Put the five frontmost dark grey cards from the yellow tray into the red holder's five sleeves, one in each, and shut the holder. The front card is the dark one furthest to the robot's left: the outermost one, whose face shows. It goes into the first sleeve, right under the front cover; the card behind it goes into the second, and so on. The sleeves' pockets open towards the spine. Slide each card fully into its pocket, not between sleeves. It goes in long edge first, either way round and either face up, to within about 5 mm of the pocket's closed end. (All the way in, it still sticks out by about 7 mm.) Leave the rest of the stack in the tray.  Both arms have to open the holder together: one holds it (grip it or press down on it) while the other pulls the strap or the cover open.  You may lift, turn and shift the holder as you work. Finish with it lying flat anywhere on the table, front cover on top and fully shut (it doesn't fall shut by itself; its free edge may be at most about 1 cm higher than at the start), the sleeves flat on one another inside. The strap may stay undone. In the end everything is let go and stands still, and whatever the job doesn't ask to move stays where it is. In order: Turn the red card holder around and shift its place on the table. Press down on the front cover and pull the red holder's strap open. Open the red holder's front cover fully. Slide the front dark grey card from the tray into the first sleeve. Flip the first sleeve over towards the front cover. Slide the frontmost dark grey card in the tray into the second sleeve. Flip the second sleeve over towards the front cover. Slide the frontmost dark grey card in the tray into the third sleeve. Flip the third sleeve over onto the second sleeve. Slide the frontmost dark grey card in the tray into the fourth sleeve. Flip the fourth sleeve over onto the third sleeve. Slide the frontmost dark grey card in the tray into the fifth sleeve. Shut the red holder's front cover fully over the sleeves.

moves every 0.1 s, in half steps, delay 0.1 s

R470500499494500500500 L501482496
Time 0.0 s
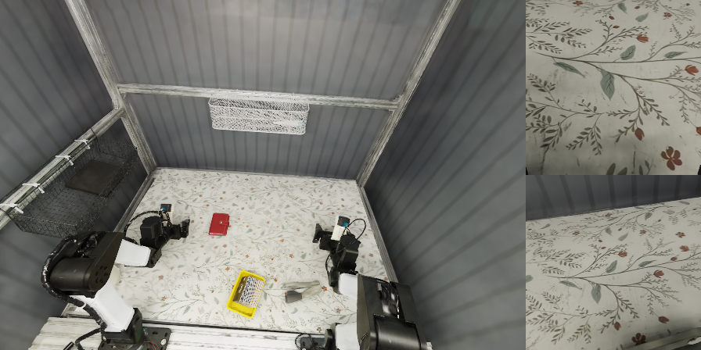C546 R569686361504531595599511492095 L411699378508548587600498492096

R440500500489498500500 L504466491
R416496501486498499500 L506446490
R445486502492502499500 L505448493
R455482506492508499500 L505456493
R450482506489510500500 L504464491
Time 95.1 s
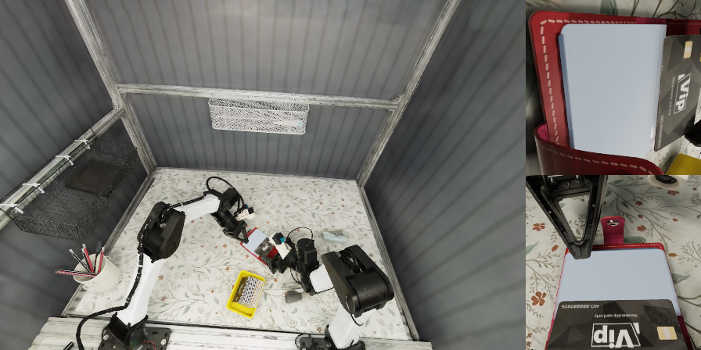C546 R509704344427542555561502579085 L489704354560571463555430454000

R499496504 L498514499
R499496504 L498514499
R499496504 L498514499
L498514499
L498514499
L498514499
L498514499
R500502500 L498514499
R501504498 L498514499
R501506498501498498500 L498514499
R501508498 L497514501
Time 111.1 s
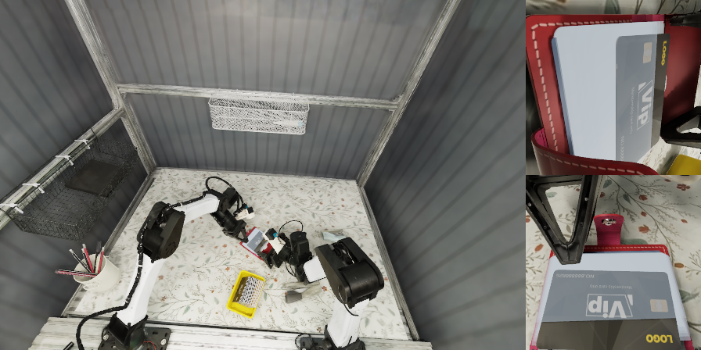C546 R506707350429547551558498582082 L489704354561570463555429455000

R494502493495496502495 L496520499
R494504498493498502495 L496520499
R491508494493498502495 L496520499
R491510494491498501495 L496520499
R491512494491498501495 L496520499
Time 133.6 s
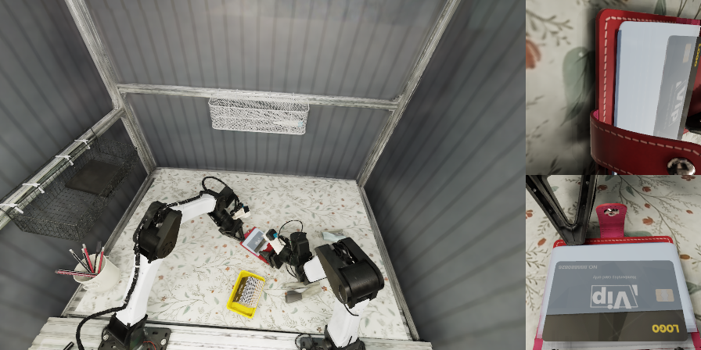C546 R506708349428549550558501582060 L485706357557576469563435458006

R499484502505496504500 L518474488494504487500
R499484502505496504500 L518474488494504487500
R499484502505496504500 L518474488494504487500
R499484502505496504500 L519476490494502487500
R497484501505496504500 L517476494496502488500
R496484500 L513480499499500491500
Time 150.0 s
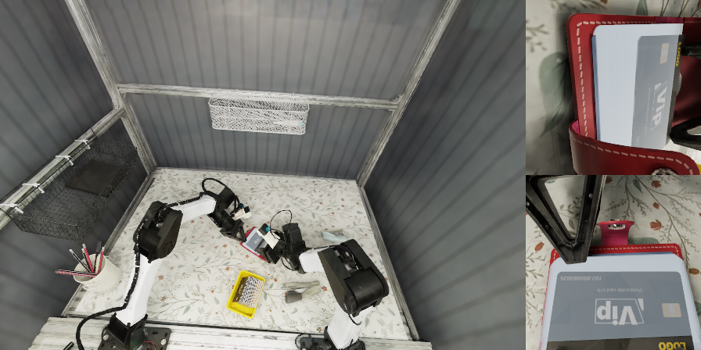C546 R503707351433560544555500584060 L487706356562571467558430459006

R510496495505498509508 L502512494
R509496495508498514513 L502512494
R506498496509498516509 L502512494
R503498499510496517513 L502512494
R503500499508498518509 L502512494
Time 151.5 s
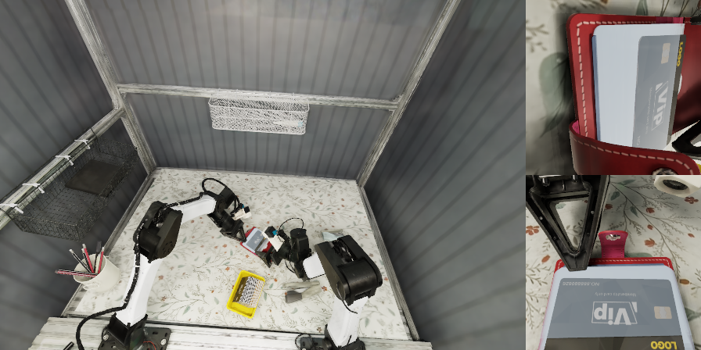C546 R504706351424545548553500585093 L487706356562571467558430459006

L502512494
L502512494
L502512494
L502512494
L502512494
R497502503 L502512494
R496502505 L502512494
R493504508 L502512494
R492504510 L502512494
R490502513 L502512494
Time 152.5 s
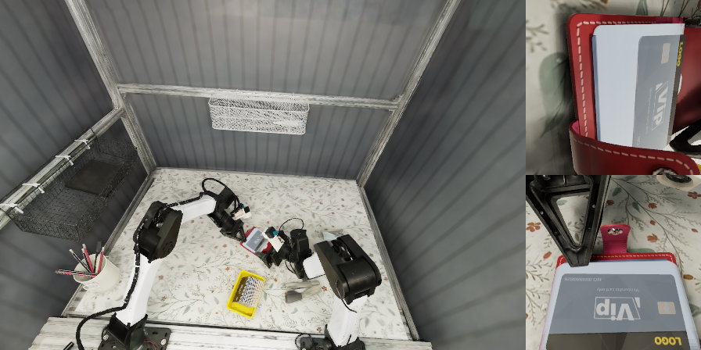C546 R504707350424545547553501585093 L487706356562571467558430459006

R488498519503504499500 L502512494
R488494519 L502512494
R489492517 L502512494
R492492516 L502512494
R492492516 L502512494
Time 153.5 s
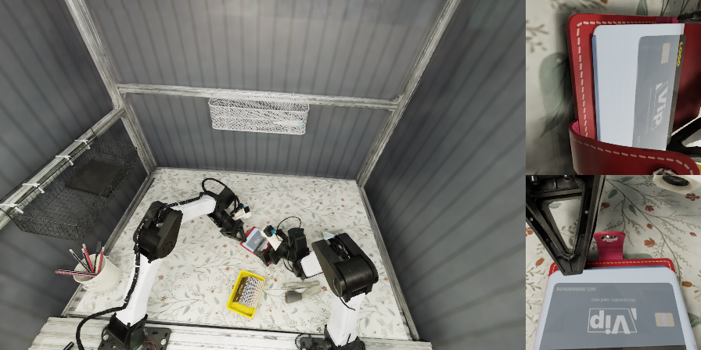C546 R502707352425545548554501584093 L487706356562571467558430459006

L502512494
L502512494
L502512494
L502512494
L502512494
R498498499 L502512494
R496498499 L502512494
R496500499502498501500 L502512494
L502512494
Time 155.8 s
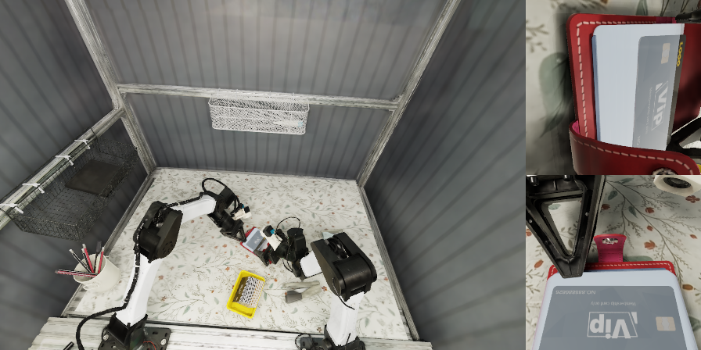C546 R502707353425545549554500584092 L487706356562571467558430459006

R501500498498500499494 L502512494
R501502498498500499494 L502512494
R502502501498502499494 L502512494
R502500501500502500494 L502512494
R502502501500502500495 L502512494
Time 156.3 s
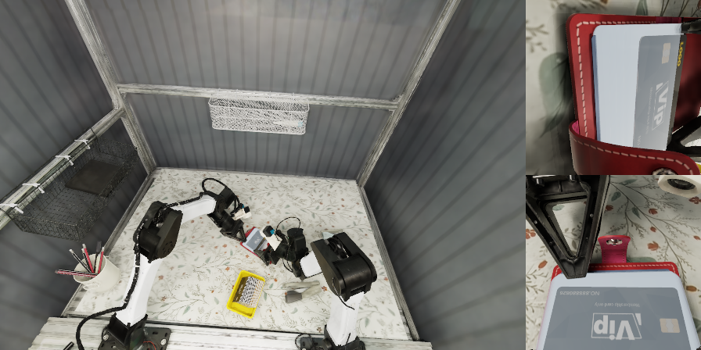C546 R501707352424545548553501585085 L487706356562571467558430459006

R502502501500502500495 L502512494
R502502501500502500507 L502512494
L502512494
L502512494
L502512494
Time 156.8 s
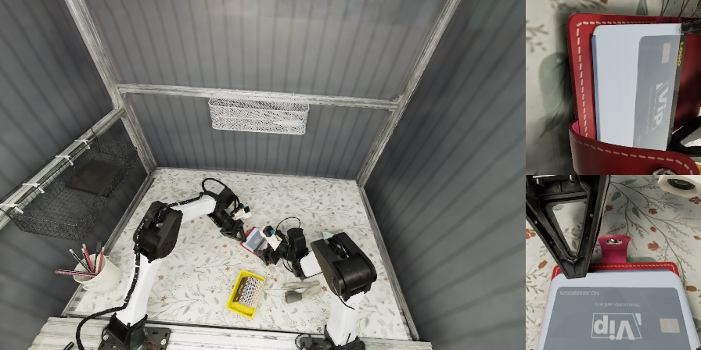C546 R501707352424545548553501585085 L487706356562571467558430459006

L502512494
L502512494
L502512494
L502512494
L502512494
L502512494
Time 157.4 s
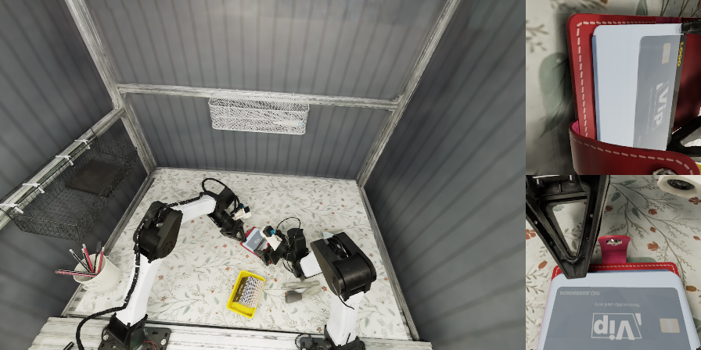C546 R501707352424544548554500584085 L487706356562571467558430459006

L502512494
L502512494
L502512494
R499500502 L502512494
R497500503 L502512494
R494500504 L502512494
R491500505 L502512494
R491500507499498497500 L502512494
R489500506 L502512494
R489500506 L502512494
R489500506 L502512494
R489500506 L502512494
R491500507 L502512494
R491500507 L502512494
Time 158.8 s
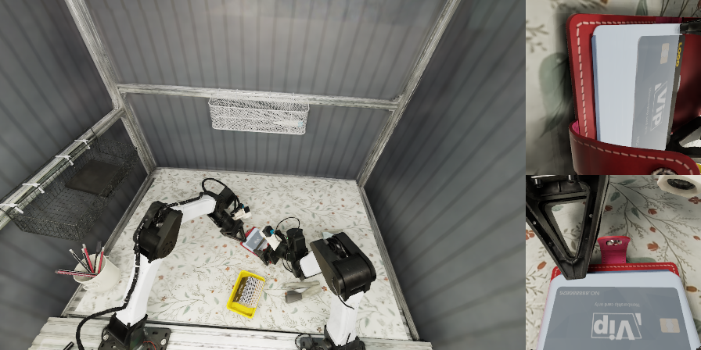C546 R501707352425545548554500584085 L487706356562571467558430459006

R491500505 L502512494
R491500505 L502512494
R491500505 L502512494
R491500505 L502512494
R491500505 L502512494
R491500505 L502512494
R491500505 L502512494
R491500505 L502512494
R491500505 L500512496
R491500505 L499512497
R491500505 L496512499
R491500505 L494514500
R491500505 L494514500499500502493
R491500505 L491514501499500502493
R491500505 L494514500
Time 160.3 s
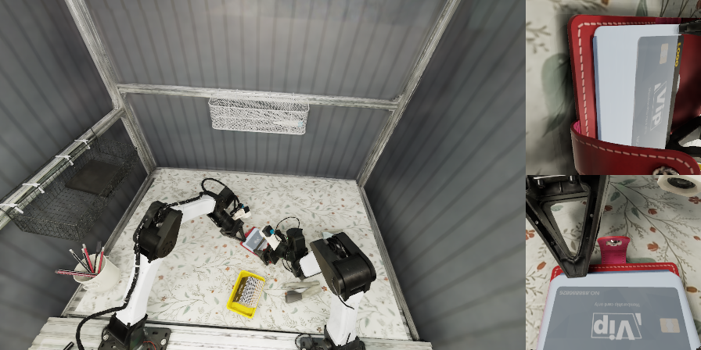C546 R501707353425545548554501584085 L486706357563571467558430459000

R491500505500496500500 L498506495
R491500505 L498506495
R490500505500494500500 L498506495
R491500505500494500500 L498506495
R491500505501492498500 L498506493
R491500505500494500500 L500506494
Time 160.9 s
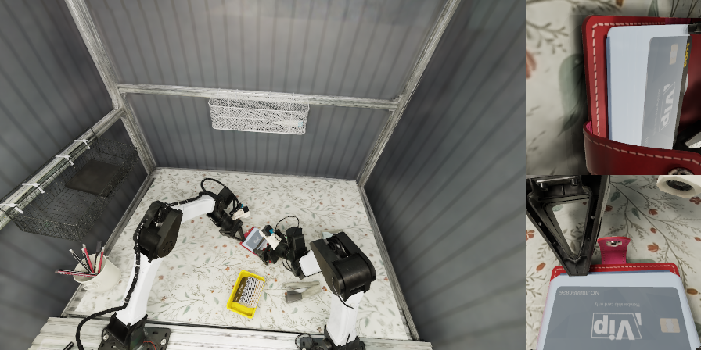C546 R501707353424545547553501585085 L486707357562571468558430459000

R492500503500494500500 L500506494
R492500503 L500506494
R492500503 L500506494
R492500503 L500506494
R492500503 L500506494
R492500503 L500506494
R492500503 L500506494
R492500503 L500506494
R492500503 L500506494
R492500503 L498506493
R492500503 L500506494
R492500503 L500506494
R492500503 L498510493
R492500503 L498514495
R492500503 L498518495
R492500503 L497522497
R490500505 L495522496
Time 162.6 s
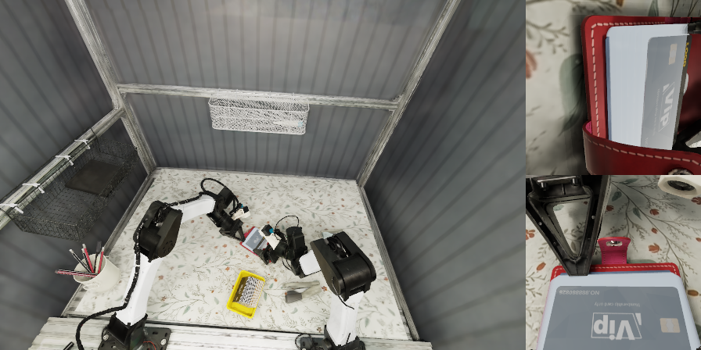C546 R501707353424546547553501585085 L486707357563571468558430459000

R490500505502494501500 L498522495
R487500506502492501500 L498520495
R484500507502492501500 L498520495
R484500509502490501500 L498520495
R482502508500492500500 L498520495
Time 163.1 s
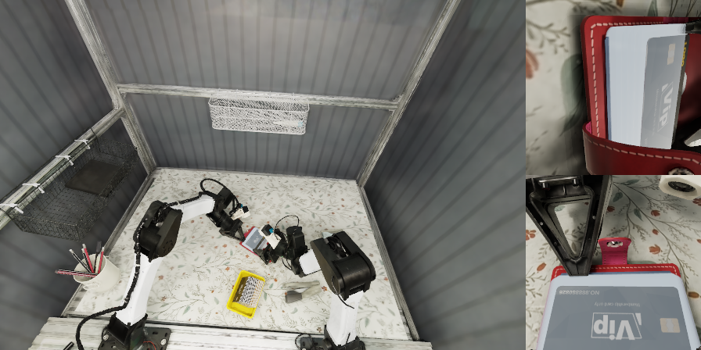C546 R500707353423545546552501586085 L485707357564570467558429460000

R483502506500492500500 L498520493
R485502505500494500500 L500520494
R486502503 L501520492
R486502503 L501520492
R486502503 L501520492
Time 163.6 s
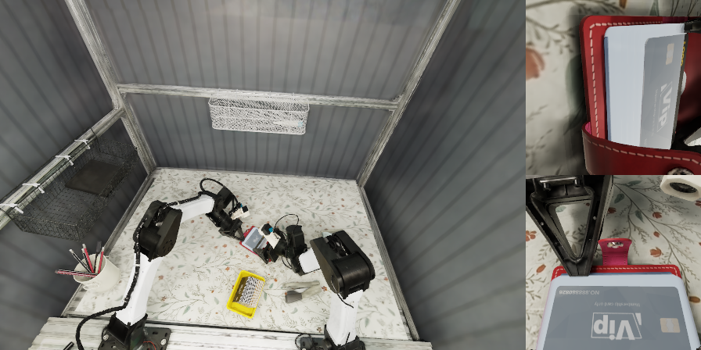C546 R500707354423545545550501586085 L485707358564570468558429460000

R486502503 L501520492
R486502503 L501520492
R486502503 L501520492
R486502503 L501520492
R486502503 L501520492
R486502503 L501520492
R486502503 L501520492
R486502503 L501520492
R493502502500498500514 L501520492
R500500500500500500509 L501520492
R503500497500500500506 L501520492
R509500499 L501520492
R521490491 L498508495500500504500
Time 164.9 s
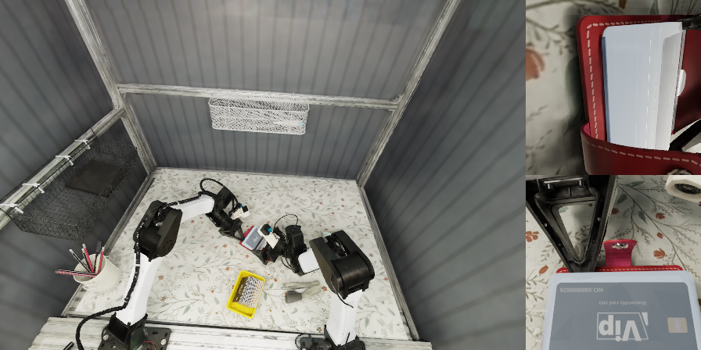C546 R499707354423545544550501587093 L485707358564570468557429460000

R533482483 L494498498500498504500
R548472472492500488500 L491486501500494504500
R558460463485500477500 L488474504500492504500
R560452457482498469500 L491468501500492504514
R560464452479498466500 L494462498500492504513
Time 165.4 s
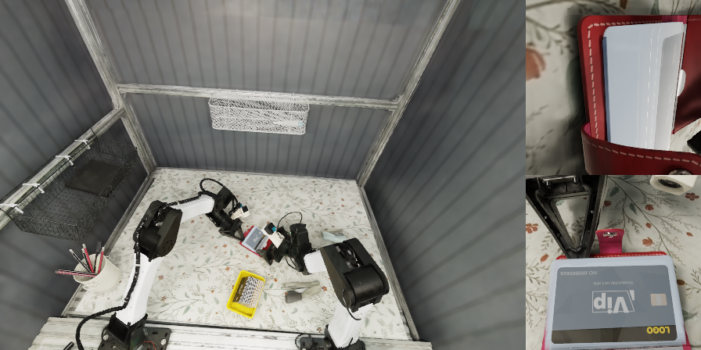C546 R505702351427551545552500585093 L485707358564570468558429460001

R550488455477498472500 L496460499500494504511
R538510459478498479500 L497460497502494505514
R524518466484498487500 L500452496501494503514
R515508478490498494500 L501446496503494503522
R509494488 L500446496503494503515
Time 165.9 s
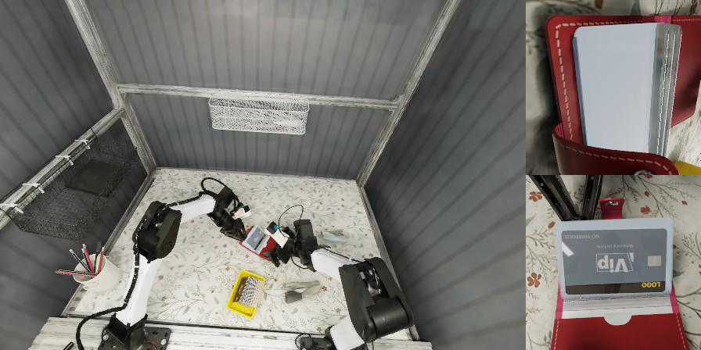C546 R512700346435565539553501585093 L487704356564570468558429461028

R507488494 L499448497503494503508
R503484497 L498456499501494503500
R503482499505496504500 L501454498500494500500
R498484499505496504500 L501454496500494500500
R496490499 L504454495
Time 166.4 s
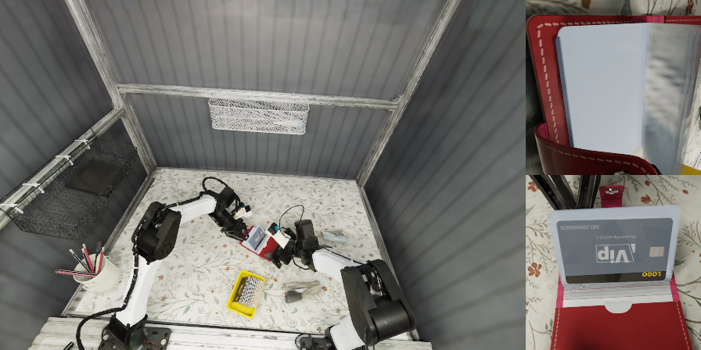C546 R513700346436567539553501585093 L488703356562571468560430461039

R495496496 L507454492
R495498496 L510454491
L511456489
L509458488
L509460488500498494500
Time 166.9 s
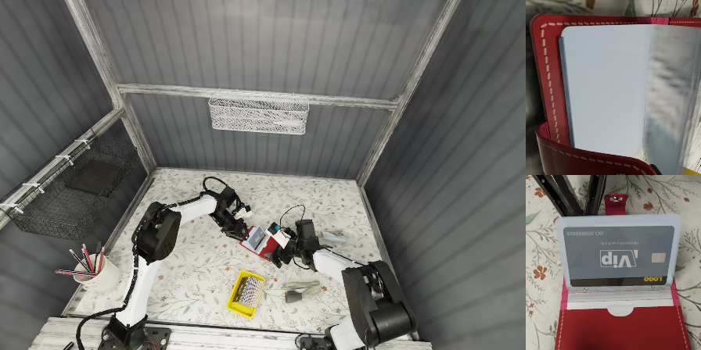C546 R513699345435565538551501586093 L488704356561573469562432461039

L509462488500498494500
L509462488500498494500
L509462488500498494500
L509462488500498494500
L509462488500498494500
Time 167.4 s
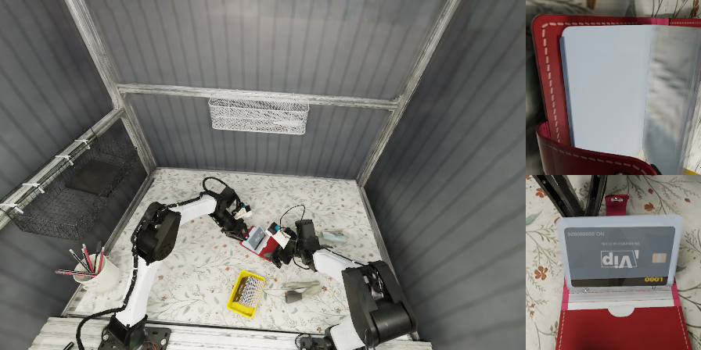C546 R513699345435565538551501586093 L488704356561573470562432461039

L509462488
L508462490
L507464498500500494500
L502466505500498494500
L501472509500498494500
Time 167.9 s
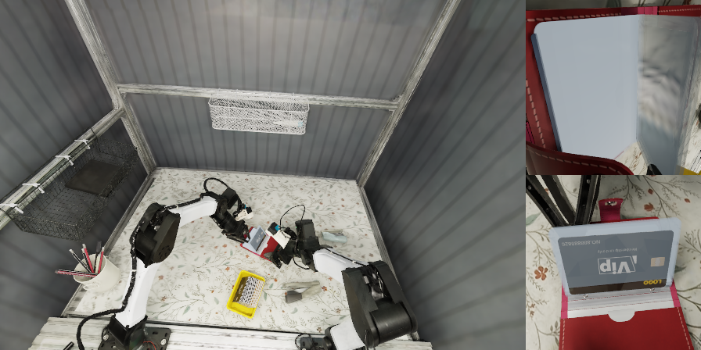C546 R513699345435565538551501586093 L489702353561573469562432462039

L503476510503498493500
L505482510502500494500
L503488510
L503494510
L500500506
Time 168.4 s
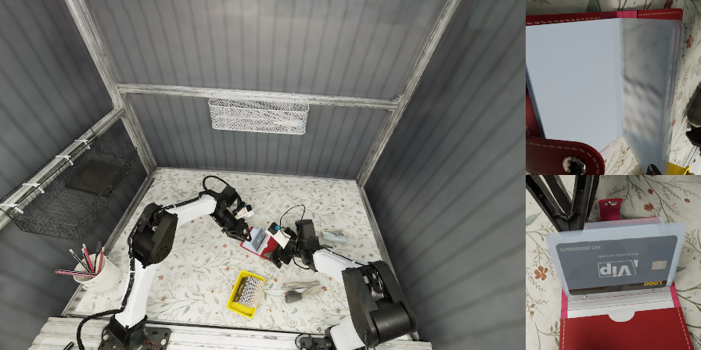C546 R513699345434565538551501586093 L490699353562572469561431461039

L499504504
L499504502
L498506499
L498506499
L499506497
L500506500
L500506500
L500506500
L500506500
L498508499500496500494
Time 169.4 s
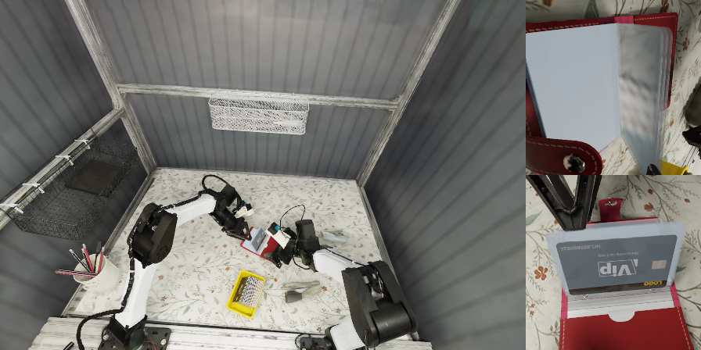C546 R513699345434565538551501586093 L490698354563572470560431461039

L496510500500494500494
L491512501500490500490
L489510500497486501493
L490502503500486500489
L493494506503486499492
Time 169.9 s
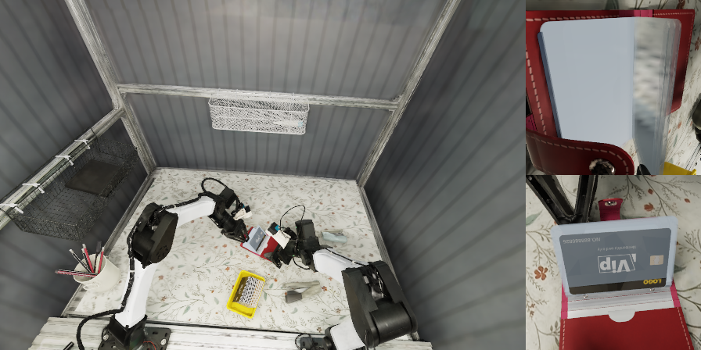C546 R513699345434565538551501586093 L488702353563572470562430464026

L494490509505488498492
L494492509505490498495
L493496508504494500493
L493498506504494500495
L492500503503496499495
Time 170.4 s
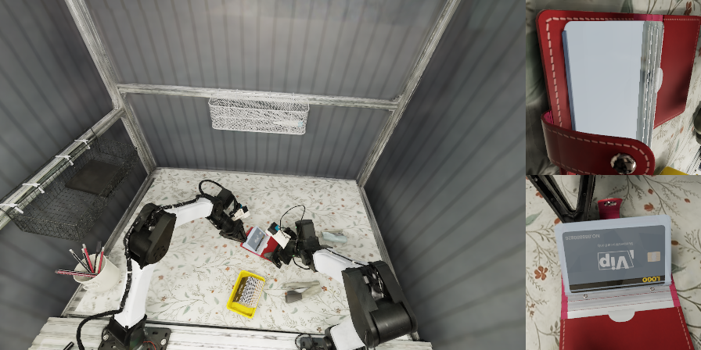C546 R513699345434565538551501586093 L487702354565571473563430466013

L490502503
L490498503
L488494502
L488492502
L487490501
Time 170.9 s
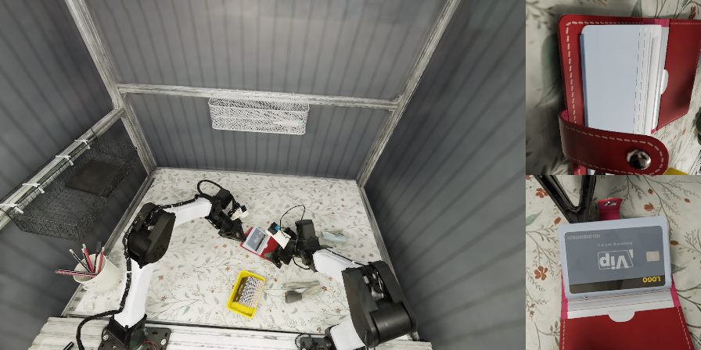C546 R513699345434565538551501586093 L486703355565571474564430467009

L488488497
L491484496
L493482495
L495478496
L500472496
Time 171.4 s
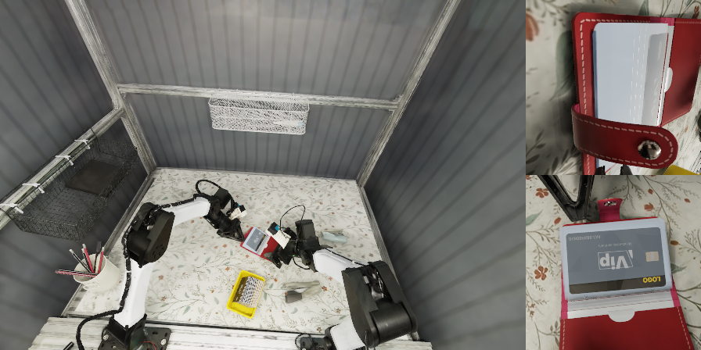C546 R513699345434565538551501586093 L485703356565572474564430468009

L504466495
L510464497505500498505
L513466494505500498505
L517468496504500500510
L517470494503498499507
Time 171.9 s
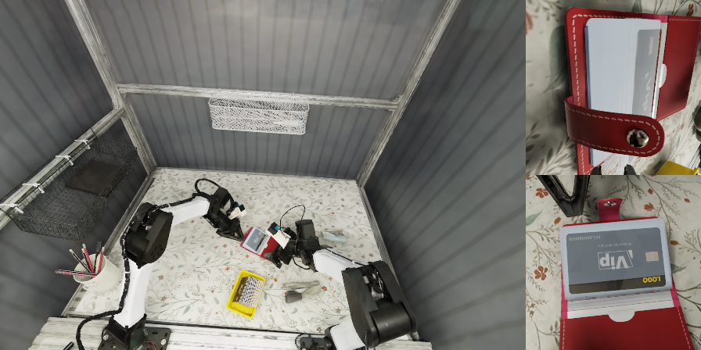C546 R513699345435565538551501586093 L484701355565572474564430467015

L520470493503498499511
L518472492503498499507
L519472495504498500511
L519472495504498500507
L519476497
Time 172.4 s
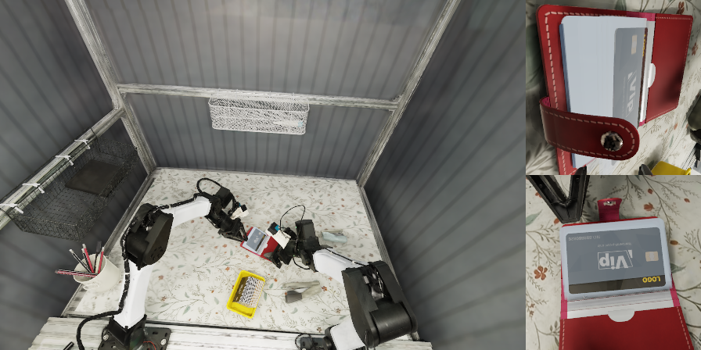C546 R513699345435565538551501586093 L487700354565571473564430468031

L515480500504496500500
L514482503507496498500
L514486503507496498500
L512488503507498498500
L508490501506498500500
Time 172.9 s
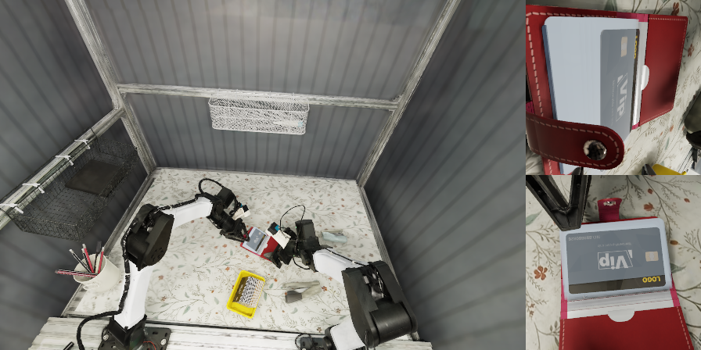C546 R513699345435565538551501586093 L488699353565571473564430468033

L506494500
L504496500
L504496500
L505496498
L503496497
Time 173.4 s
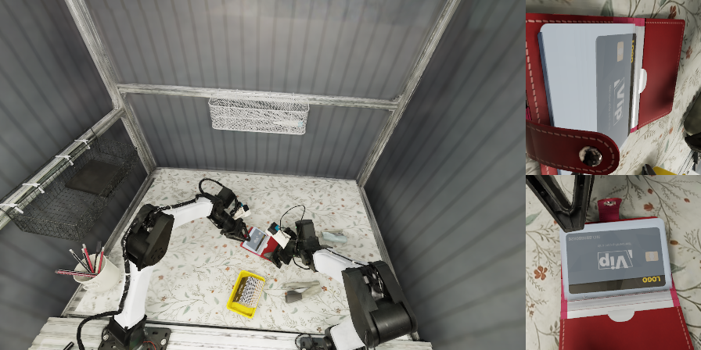C546 R513699345435565538551501586093 L489699354565571474563430467033

L503496497
L503498497
L501496496
L500496500
L499496502
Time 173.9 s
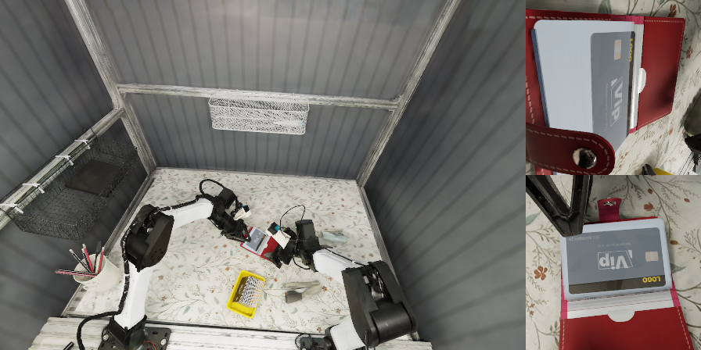C546 R513699345435565538551501586093 L489699353565572475564430467033

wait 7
L501502498
L503502499
L503502497
L504504500
L503506499
L502508501
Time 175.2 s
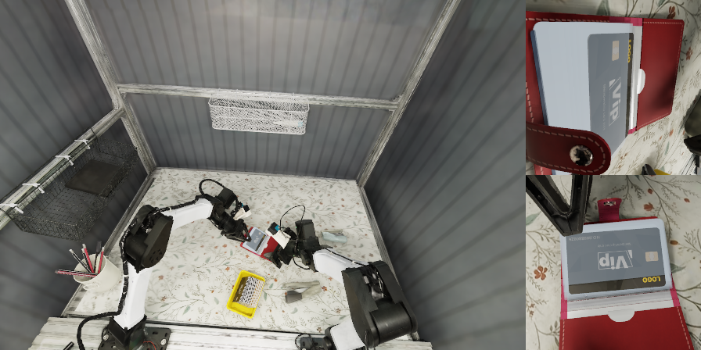C546 R513699345435565538551501586093 L490699353565572476564431467033

L502510501
L502512501
L502514501
L500516500
L500516500
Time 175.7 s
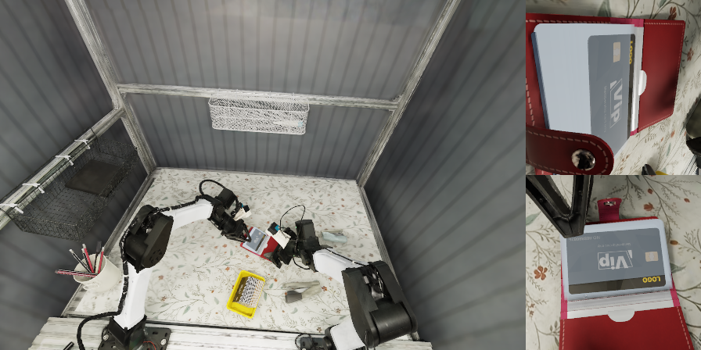C546 R513699345435565538551501586093 L490700353565572476564431466033

L500518500
L500518500
L500518500
L500516500
L500516500
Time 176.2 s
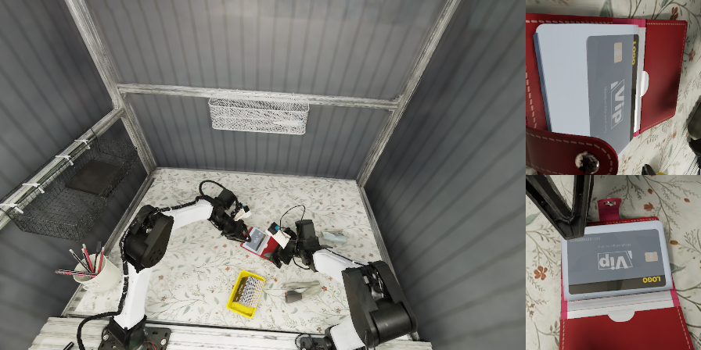C546 R513699345435565538551501586093 L490700353565572477564431466033

L500516500
L500516500
L500516500
L501516498
L501514498
L499512497
L500506500
hold
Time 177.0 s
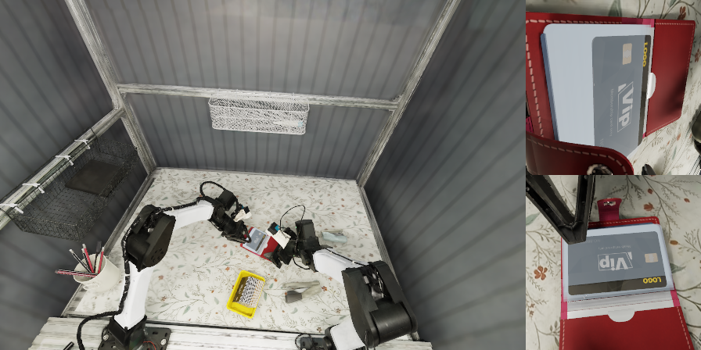C546 R513699345435565538551501586093 L490702353565572476564431467033

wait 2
R487488478494496489500 L503500499
R475474454487492478500
R473470453488492476500 L503500499
R471462448487492473500 L505500498
R478472442481494467500 L506500496
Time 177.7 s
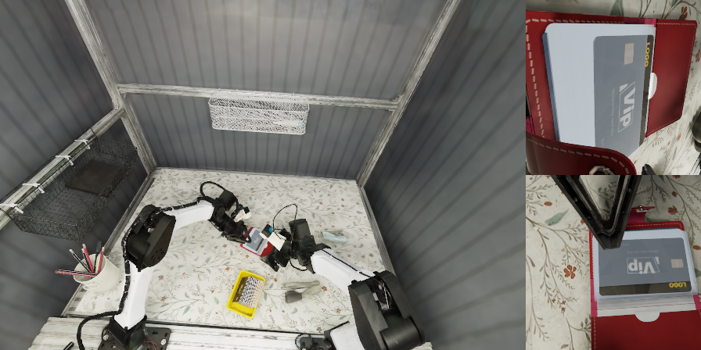C546 R509694340438571534547499588093 L490702353565572476564431467033

R481484443480496469500 L508500497
R481482439479496466500 L508498497
R484484431479496461500 L506496496
R488486444483496467500 L505496498
R487492441483496467500 L505496498
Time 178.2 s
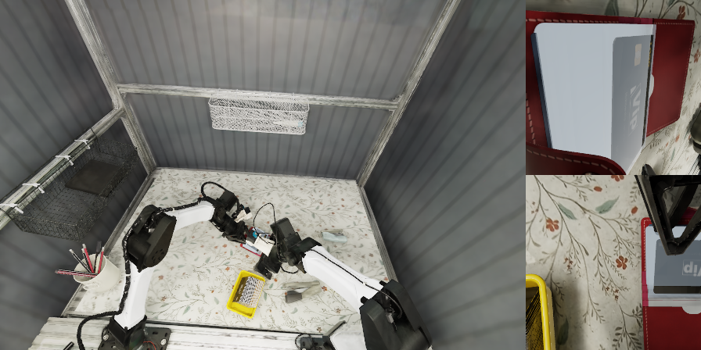C546 R502689328450583523540499592093 L491702353565572476564431467033

R488504433482498465500 L505494498
R487506445486498471500 L505494498
R483514444484498470500 L507484498
R487524445483500467500 L508476497
R485520451486500471500 L508472497
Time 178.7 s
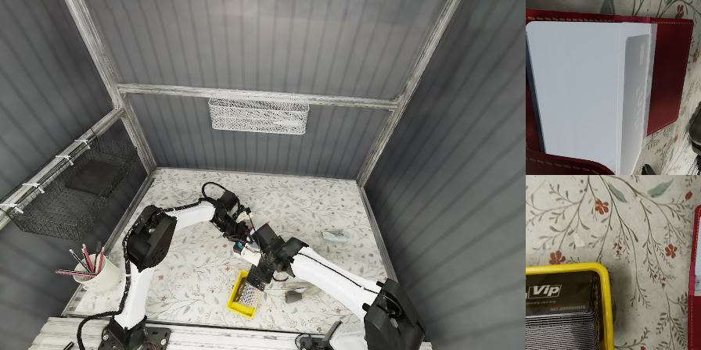C546 R497688317462592514536500593093 L492702352565572475564431467033

R486516454487498473500 L510470497
R493514463488500476500 L509468499503498499500
R492512467490500477500 L508466501
R493512469491500479500 L507464503
R495510474492500482500 L507462505505496498500
